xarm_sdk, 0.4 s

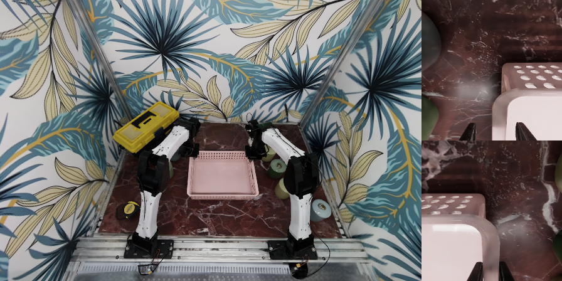R 399 -173 82, -1 0 -100, 1 -100 0, 12. L 407 156 86, 1 0 -100, 1 -100 0, 38. Camera -97 59 880, 62 -1 -79, 0 -100 2
right.set_servo_cartesian([398.6, -172.8, 82.5, -179.7, 0.3, 0.6])
right.set_gripper_position(114)
left.set_servo_cartesian([406.8, 155.8, 85.9, 179.8, -0.7, 0.3])
left.set_gripper_position(364)

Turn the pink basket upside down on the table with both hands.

right.set_servo_cartesian([398.6, -172.7, 82.5, -179.7, 0.3, 0.6])
right.set_gripper_position(0)
left.set_servo_cartesian([402.1, 156.9, 83.5, 180.2, 0.5, -0.3])
left.set_gripper_position(360)
